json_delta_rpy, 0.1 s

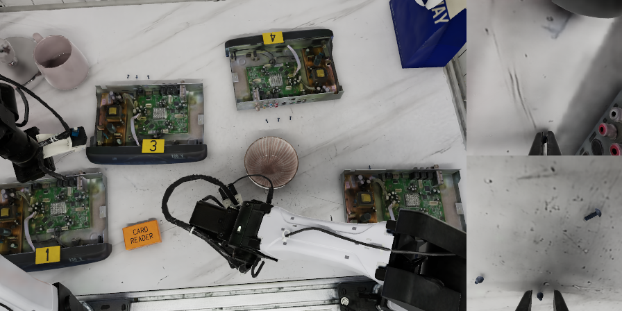R 117 -35 20, 0 0 -100, 34 -94 0, 18. L 315 388 16, -2 -1 -100, -93 -36 2, 4. Camera 39 -1 833, 32 -2 -95, -7 -100 0

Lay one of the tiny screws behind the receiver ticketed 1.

{"right": {"position": {"x": -0.6, "y": -0.4, "z": -3.1}, "rotation": {"roll": -0.1, "pitch": 0.0, "yaw": 1.2}, "grip": 0.20}, "left": {"grip": 0.20}}
